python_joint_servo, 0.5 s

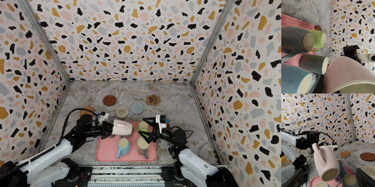R joints 25 52 7 60 -45 28, 181 -88 249, 32 93 20, 93 -26 -26, 91. L joints -30 58 24 9 42 -71, 197 59 174, 25 -92 -31, 4 -30 95, 10. Camera -137 -56 886, 65 -2 -76, -1 -100 2
right.servo_j([0.442, 0.902, 0.130, 1.049, -0.789, 0.487])
right.gripper.move(0.091)
left.servo_j([-0.522, 1.012, 0.421, 0.157, 0.736, -1.243])
left.gripper.move(0.010)

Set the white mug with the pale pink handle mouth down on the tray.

right.gripper.move(0.092)
left.servo_j([-0.523, 1.175, 0.392, 0.680, 0.857, -1.468])
left.gripper.move(0.000)
